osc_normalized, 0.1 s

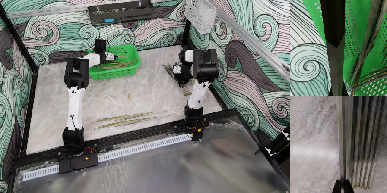R 260 -346 49, 6 2 -100, 11 -99 -2, 6. L 613 116 131, 87 8 -48, -48 34 -81, 2. Camera -509 94 929, 63 -17 -75, -26 -97 0

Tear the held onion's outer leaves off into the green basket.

[-0.010, 0.000, -0.018, 0.000, 0.000, 0.000, 0.93, -0.001, 0.009, -0.013, 0.005, 0.007, 0.006, 1.00]
